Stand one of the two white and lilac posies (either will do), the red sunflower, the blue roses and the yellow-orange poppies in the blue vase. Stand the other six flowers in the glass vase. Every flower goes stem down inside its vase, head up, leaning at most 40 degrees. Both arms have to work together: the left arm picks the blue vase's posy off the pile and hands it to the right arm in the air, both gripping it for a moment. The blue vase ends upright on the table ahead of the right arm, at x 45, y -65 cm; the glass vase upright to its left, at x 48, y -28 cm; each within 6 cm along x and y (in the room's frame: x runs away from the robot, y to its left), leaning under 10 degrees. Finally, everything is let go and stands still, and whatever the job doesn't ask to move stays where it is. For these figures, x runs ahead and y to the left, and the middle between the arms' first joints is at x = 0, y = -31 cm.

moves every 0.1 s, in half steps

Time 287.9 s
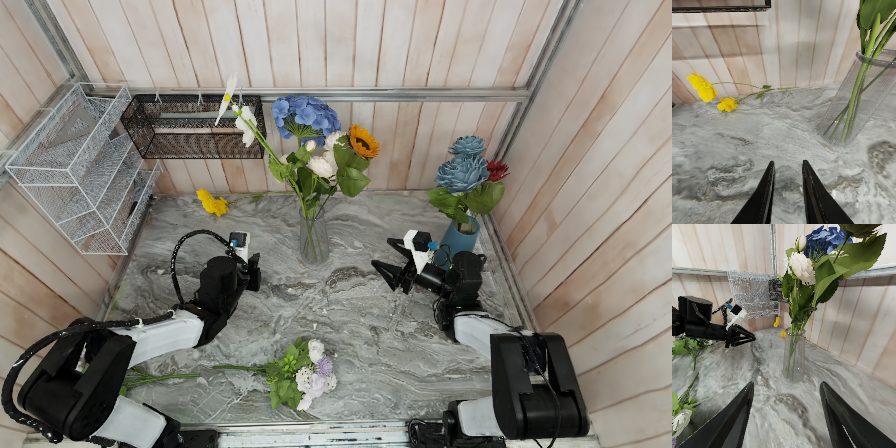C551 R523669368416501555555502584070 L443692381514536592599502484026

L442526551499492497500
L468508539
L477494552505498496500
L478484566507498497500
L465488579507494497500
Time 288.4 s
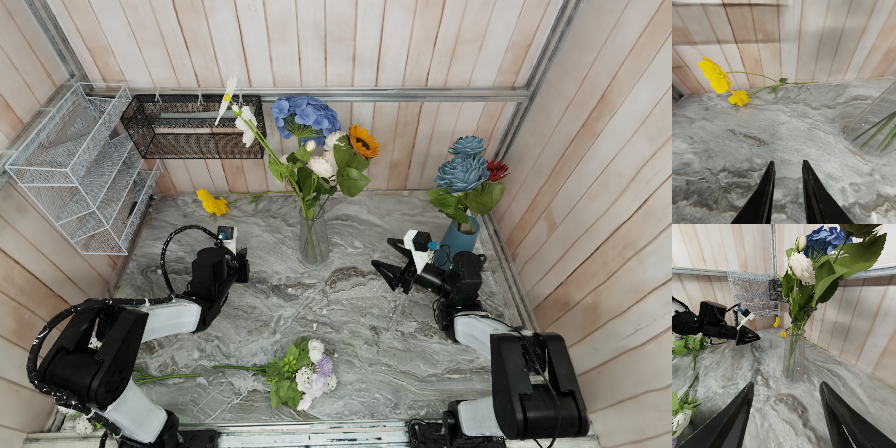C551 R523669368416501555555502584070 L432697390508539592600501491026

L464490584501494498512
L471492584498496499512
L479490583496498500507
L487498558
L492508547492500502500
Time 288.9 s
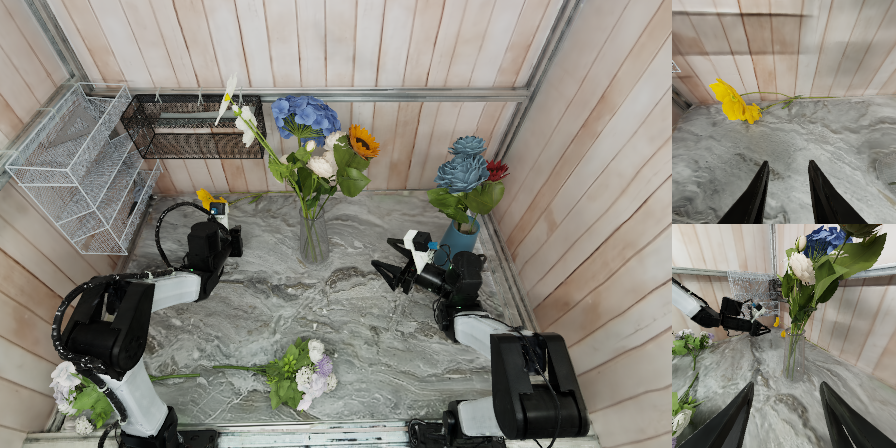C551 R523669368416501555555502584070 L426694405503538592600500496038

L494514539490500501500
L494510543490498501500
L492508540493498500500
L493506531493498500500
L494510525493500500500
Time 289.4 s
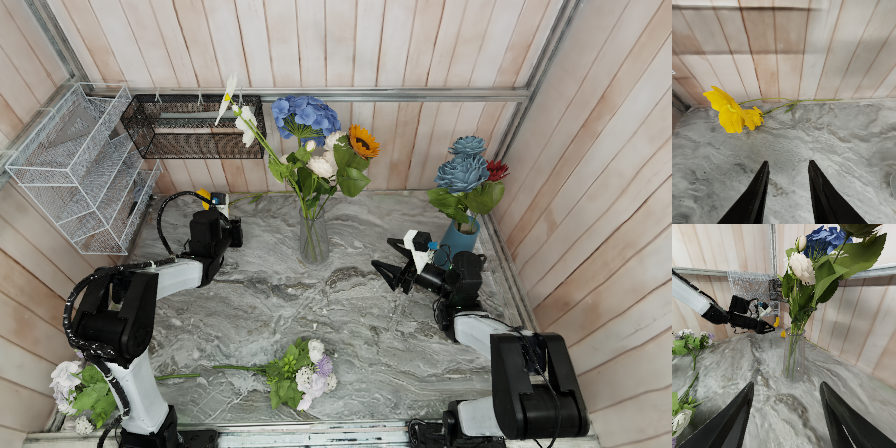C551 R523669368416501555555502584070 L424694412502541591600501498038

L495510523493500500500
L495508523
L497508524
L497506524496500500500
L498506518
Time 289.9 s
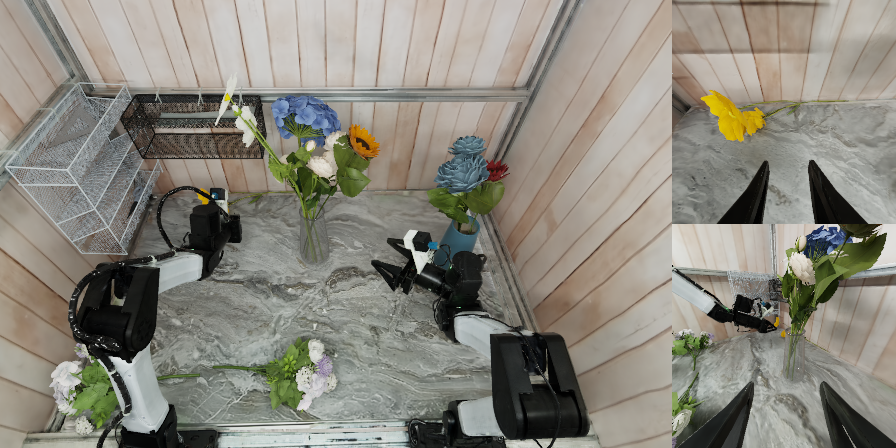C551 R523669368416501555555502584070 L423694415501543590600501499038

L501506513
L502506508
L502506508
L502504508
L502504508
